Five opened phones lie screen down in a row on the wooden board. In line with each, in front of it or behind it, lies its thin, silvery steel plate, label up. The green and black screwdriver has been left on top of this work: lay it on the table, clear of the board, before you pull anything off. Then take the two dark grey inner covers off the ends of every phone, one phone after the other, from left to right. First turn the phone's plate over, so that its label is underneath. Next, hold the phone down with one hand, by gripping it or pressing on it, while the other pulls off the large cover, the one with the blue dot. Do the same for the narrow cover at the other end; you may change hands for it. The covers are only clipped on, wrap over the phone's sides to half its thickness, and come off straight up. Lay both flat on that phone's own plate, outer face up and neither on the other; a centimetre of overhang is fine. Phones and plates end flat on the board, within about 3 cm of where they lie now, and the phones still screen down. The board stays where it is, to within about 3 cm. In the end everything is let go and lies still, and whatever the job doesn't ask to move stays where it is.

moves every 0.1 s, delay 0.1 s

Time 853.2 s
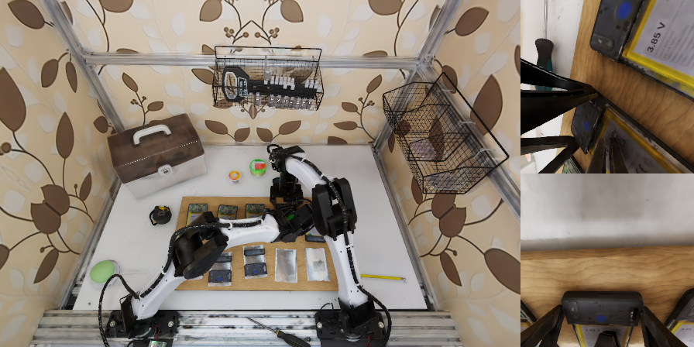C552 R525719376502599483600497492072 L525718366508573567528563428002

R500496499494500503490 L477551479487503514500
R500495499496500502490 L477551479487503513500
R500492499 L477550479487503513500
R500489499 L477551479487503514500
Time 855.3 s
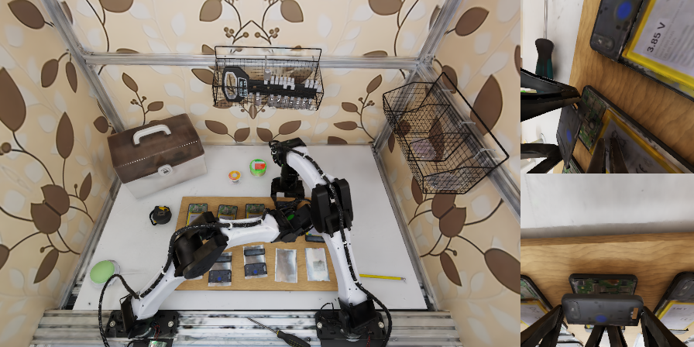C552 R525713375499597476600499492072 L525718366508573567528563428002

R499489503 L494495503
R499494501 L490490504500500501500
R500498499 L484484507
R500499498 L479478509499501502500
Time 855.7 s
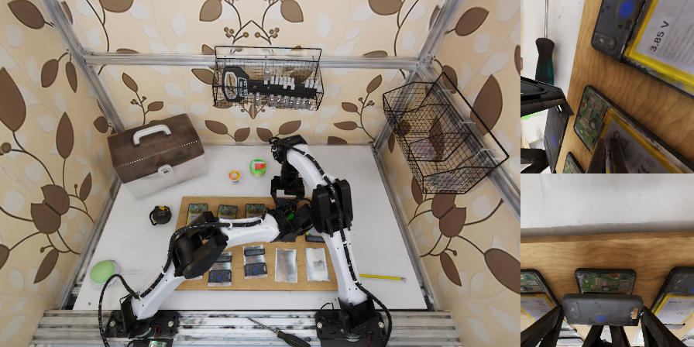C552 R525711376499597477600499492072 L525718367508573567528563428002

R500497499 L472476493489509504500
R499495498501500501490 L470475475479517507500
R496492495500504504490 L464461462469518500500
R494490492500508508490 L461448455462515492500
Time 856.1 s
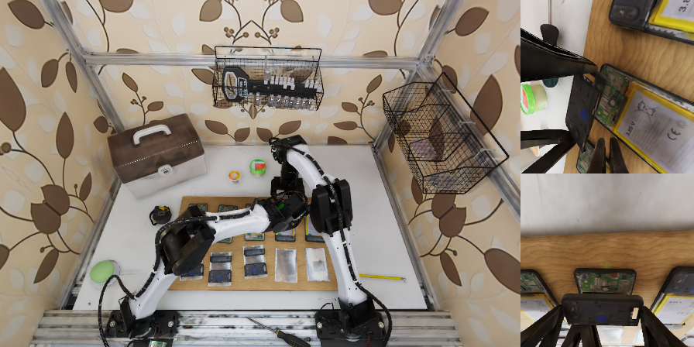C552 R525711376499597476600499492072 L517711367510580559523556420002

R494484482499513510490 L455439460458504482500
R494476476499518512490 L452435466456494475500
R494472464502518509490 L457441478460486474500
R493474456503517506490 L464447486464482474500
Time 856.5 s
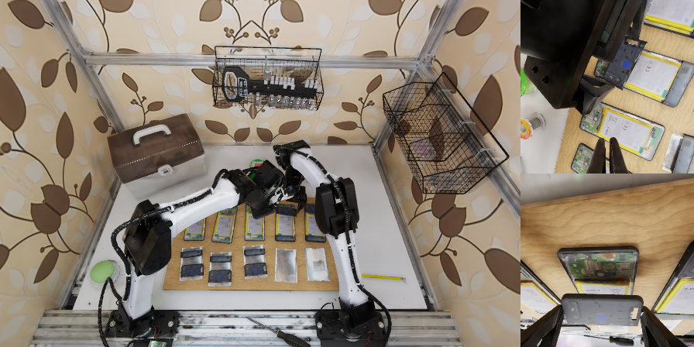C552 R525711367491594467598503481072 L503692364527591530531521407002

R493483446506512500490 L478466490476487483500
R493490444510508496490 L488483492485492490500
R488496442516501495490 L497493489492498495500
R487500446521497494490 L501495487495501497500
